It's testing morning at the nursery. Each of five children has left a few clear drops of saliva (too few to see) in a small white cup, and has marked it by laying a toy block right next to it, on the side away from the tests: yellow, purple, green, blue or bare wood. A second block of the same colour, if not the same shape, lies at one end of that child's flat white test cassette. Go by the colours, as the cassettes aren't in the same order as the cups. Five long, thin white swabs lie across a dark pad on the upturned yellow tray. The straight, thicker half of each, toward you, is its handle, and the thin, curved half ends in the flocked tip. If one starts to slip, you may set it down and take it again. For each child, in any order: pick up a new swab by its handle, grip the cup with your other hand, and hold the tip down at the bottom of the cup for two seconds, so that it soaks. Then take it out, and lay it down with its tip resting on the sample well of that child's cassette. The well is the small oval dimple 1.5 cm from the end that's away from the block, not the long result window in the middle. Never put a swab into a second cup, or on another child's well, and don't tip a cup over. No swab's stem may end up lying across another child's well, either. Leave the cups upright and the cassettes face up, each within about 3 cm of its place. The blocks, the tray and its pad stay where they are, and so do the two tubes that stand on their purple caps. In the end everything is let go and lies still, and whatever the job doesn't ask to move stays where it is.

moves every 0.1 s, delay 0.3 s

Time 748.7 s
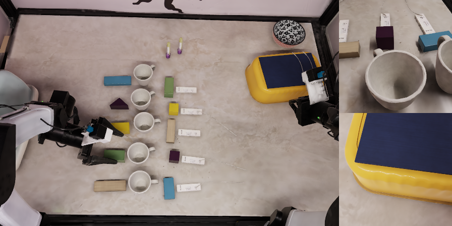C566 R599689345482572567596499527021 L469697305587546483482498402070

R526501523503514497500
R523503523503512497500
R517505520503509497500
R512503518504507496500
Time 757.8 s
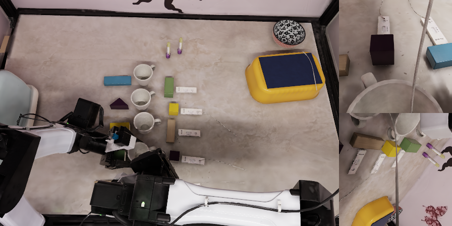C566 R499665299508566575448438559001 L483704303587546483483497402059

R505496502502499496500
R503497501
R502499501
hold
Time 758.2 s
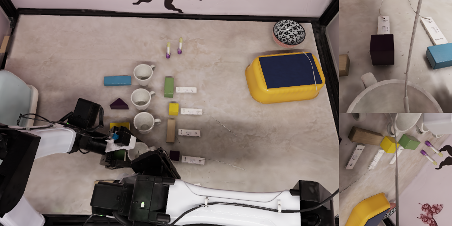C566 R500664299509564576445440557001 L483704303587546483483497402059

hold
hold
hold
R500504500
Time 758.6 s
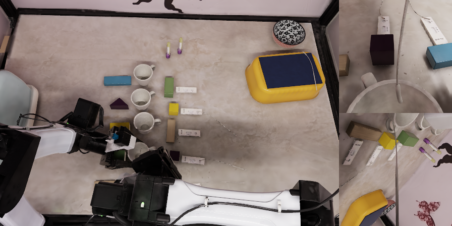C566 R500664300510563577443440557001 L483704303587546483483497402059

R500507500
R499509500
R499511500
R499512500
R499513500
R498514500
R498514500
R498514500
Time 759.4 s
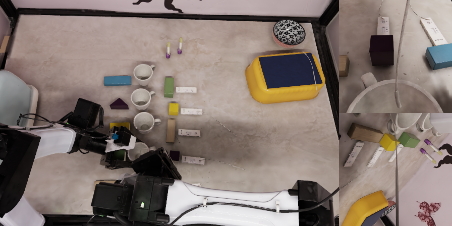C566 R500665300510563577443440557001 L483704303587546483483497402059

R498515500
R497515500
R497515500
R498515500
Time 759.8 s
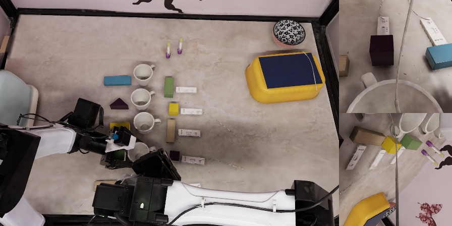C566 R500668300510563577443440557001 L483704303587546483483497402059

R498515500
R498515500
R498515500
R498515500
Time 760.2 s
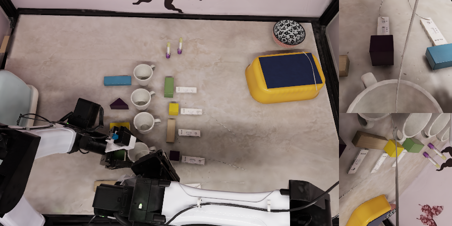C566 R500671300510563577443440557001 L483704303587546483483497402059

R499515500
R498515500
R499515500
R498515500
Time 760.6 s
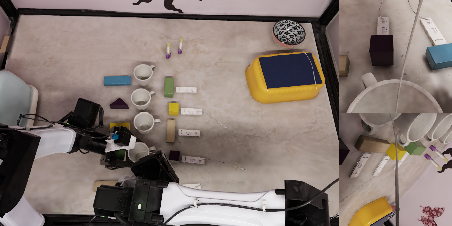C566 R499673300510563577443440557001 L483704303587546483483497402059

R499515500
R498515500
R499515500
R499515500
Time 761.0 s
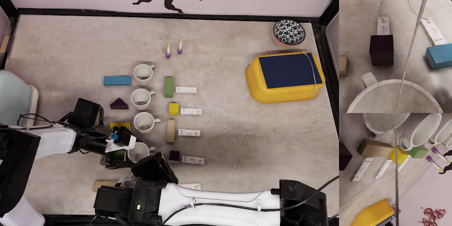C566 R499676300510563577443440557001 L483704302587546483483497402059

R499516500
R499515500
R499515500
R500515500
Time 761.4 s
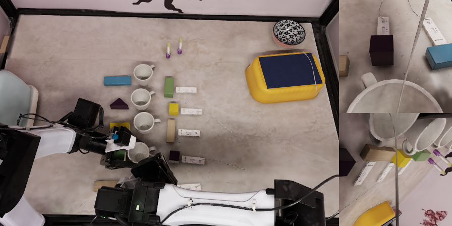C566 R499678300510563577443440556001 L483704302587546483483497402059

R500515500
R500515500
R500516500
R500515500
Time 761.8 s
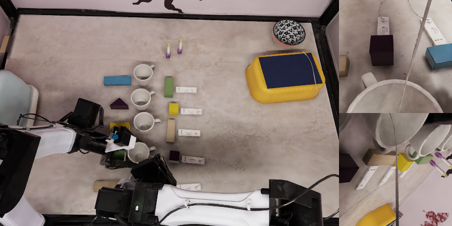C566 R499681300510563577443440556001 L483704302587546483483497402059

R501517499
R500500500500500500500
R500500500
hold
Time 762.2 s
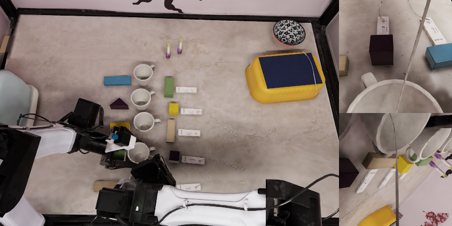C566 R498682301509562578444438555001 L483704302587546483483497402059

hold
hold
hold
hold
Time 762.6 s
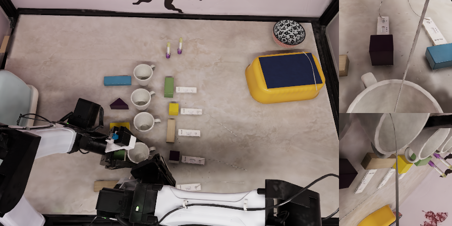C566 R498682301509562578444438555001 L483704302587546483483497402059

hold
hold
hold
hold
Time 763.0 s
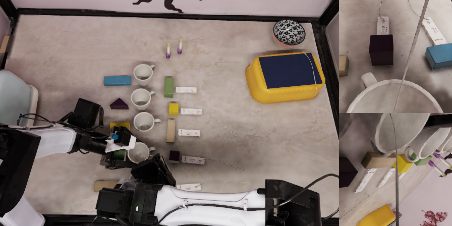C566 R498682301509562578444438555001 L483704302587546483483497402059

hold
hold
hold
hold
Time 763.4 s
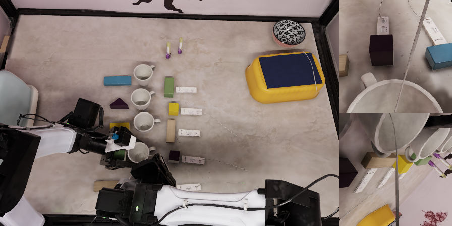C566 R498682301509562578444439555001 L483704302587546483483497402059

hold
hold
hold
hold
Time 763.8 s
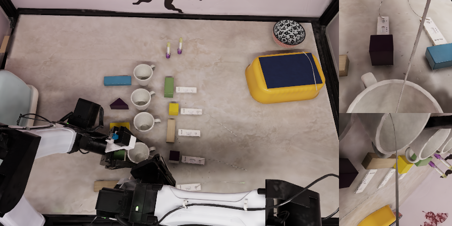C566 R498682301509562578444439555001 L483704302587546483483497402059

hold
hold
hold
hold
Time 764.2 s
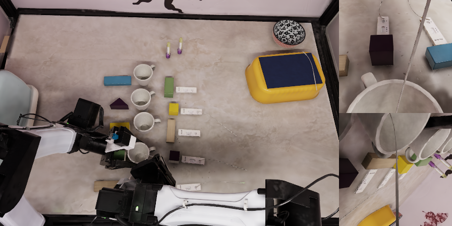C566 R498682301509562578444439555001 L483704302587546483483497402059

hold
R500499500
R501497499
R502491499499500499500
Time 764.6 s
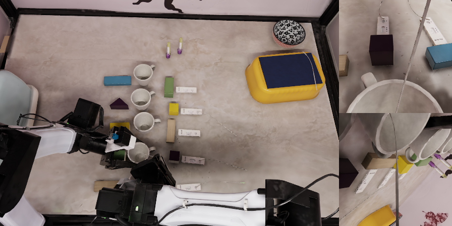C566 R498682301509562578444439555001 L483704302587546483483497402059

R503484499498501499500
R506471500
R510462500
R514454499
R517448500
R516455500
